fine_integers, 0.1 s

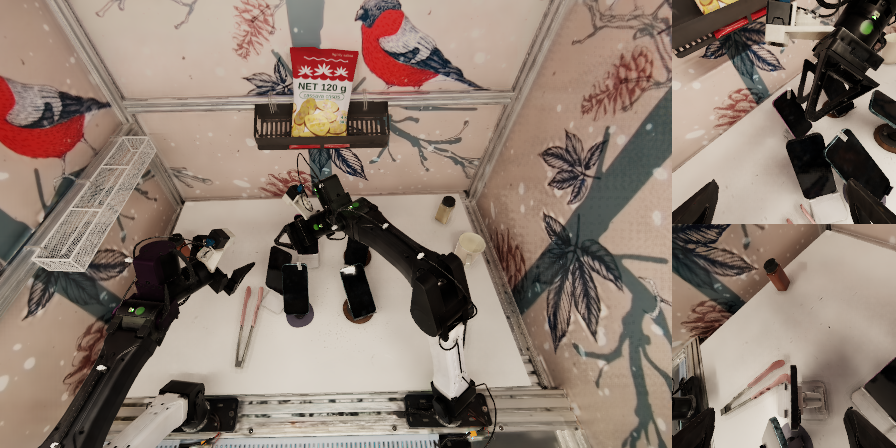R 381 80 239, 14 80 -58, 75 -46 -47, 91. L 294 192 290, 76 -54 -37, -64 -72 -26, 92. Camera -120 -48 902, 63 0 -78, -2 -100 -2
38067,7985,23937,-20847,-8685,-6224,9142,29433,19208,29015,22084,-10649,16454,9156

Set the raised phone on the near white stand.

38131,8062,24011,-20858,-8710,-6238,9240,29424,19194,29019,22072,-10666,16457,9240
